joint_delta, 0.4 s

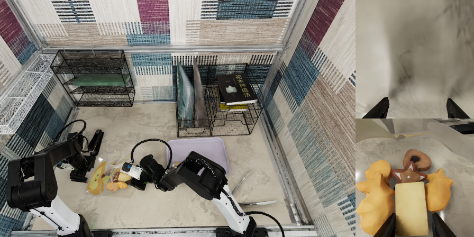R joints 57 127 62 33 -19 -12, 252 170 17, 17 85 -50, 98 -20 0, 44. L joints 12 99 55 -45 -2 -70, 275 368 21, 0 3 -100, 99 -13 -1, 70. Camera -123 -68 909, 63 0 -77, -2 -100 -2

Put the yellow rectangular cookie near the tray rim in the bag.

R476347394409493483499 L500500500500501500501
